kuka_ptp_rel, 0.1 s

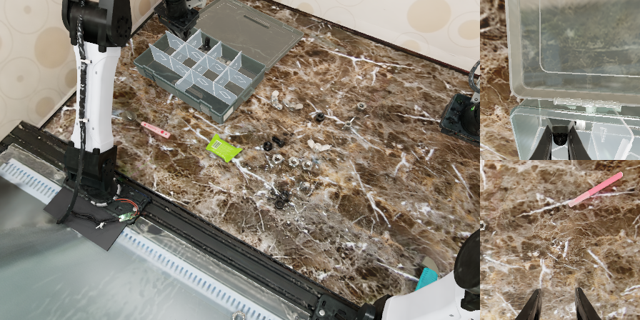R joints 2 99 84 -50 1 0, 416 -303 147, 41 0 -91, 1 -100 0, 31. L joints 12 131 112 -64 -2 17, 466 396 42, 9 7 -99, -12 -99 -8, 13. Camera -93 -93 696, 40 22 -89, 48 -88 0

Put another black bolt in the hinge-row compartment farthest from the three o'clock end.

R: GRIP(30.7)
L: PTP_REL {A1 0.10, A2 -0.53, A3 -0.72, A4 0.60, A5 0.06, A6 -0.11}
L: GRIP(5.3)
